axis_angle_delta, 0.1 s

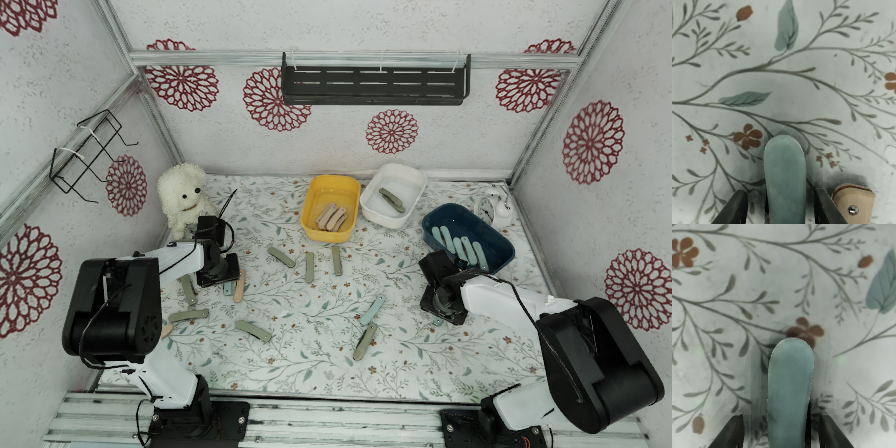R 263 -245 14, 29 -16 -94, -46 -89 1, 46. L 343 333 14, 32 10 -94, 28 -96 -1, 39. Camera -102 6 792, 63 3 -77, 3 -100 -1

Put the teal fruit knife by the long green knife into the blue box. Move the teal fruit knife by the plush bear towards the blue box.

right position: 0.0 0.0 0.0; rotation: -0.37 0.93 -0.02 0.2; gripper: 4.6
left gripper: 3.9
